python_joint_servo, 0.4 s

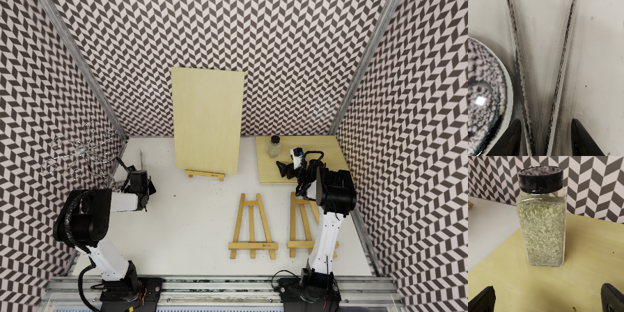R joints -10 128 57 57 -39 -6, 526 -294 66, 86 47 -21, 47 -88 -5, 84. L joints 1 102 39 20 -21 -20, 405 376 32, 66 38 -65, 50 -86 0, 37. Camera -110 -59 881, 63 1 -78, 0 -100 -1
right.servo_j([-0.183, 2.237, 0.991, 0.992, -0.672, -0.111])
right.gripper.move(0.084)
left.servo_j([0.017, 1.778, 0.680, 0.350, -0.375, -0.343])
left.gripper.move(0.037)

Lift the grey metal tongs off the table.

right.servo_j([-0.197, 1.971, 0.888, 0.906, -0.710, -0.114])
right.gripper.move(0.085)
left.servo_j([0.021, 1.814, 0.651, 0.402, -0.381, -0.343])
left.gripper.move(0.036)
